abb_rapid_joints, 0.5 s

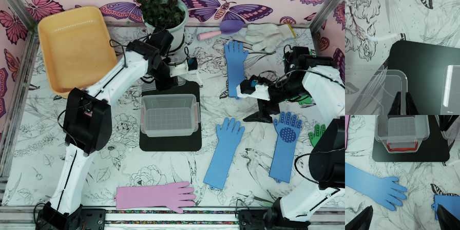R joints -5 108 84 -71 -39 -99, 339 -226 127, -2 65 -76, 100 3 0, 90. L joints -28 142 124 -55 21 49, 455 -8 52, 8 -45 -89, -99 -16 0, 9. Camera 5 5 864, 38 0 -93, 0 -100 1
T_ROB_R: MoveAbsJ [-4.6,108.1,83.8,-71.0,-39.5,-98.5], vmax, fine, tool0;
T_ROB_R: g_MoveTo 90.5;
T_ROB_L: MoveAbsJ [-28.2,141.7,124.3,-55.3,20.8,49.2], vmax, fine, tool0;
T_ROB_L: g_MoveTo 9.3;

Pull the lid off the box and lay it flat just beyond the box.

T_ROB_R: g_MoveTo 91.4;
T_ROB_L: MoveAbsJ [-28.1,144.6,123.4,-52.9,20.4,49.1], vmax, fine, tool0;
T_ROB_L: g_MoveTo 0.0;
